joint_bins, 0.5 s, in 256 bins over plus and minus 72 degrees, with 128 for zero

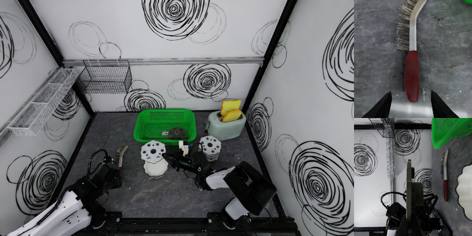R joints 39 86 20 67 -30 92, 240 1 184, 36 93 1, -1 1 -100, 6. L joints -35 36 23 -48 -22 -36, 176 263 73, 57 7 -82, 13 -99 1, 56. Camera -148 -69 882, 67 1 -74, 0 -100 -1

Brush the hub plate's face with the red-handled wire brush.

128 128 128 128 128 128 0 138 140 116 158 132 137 159
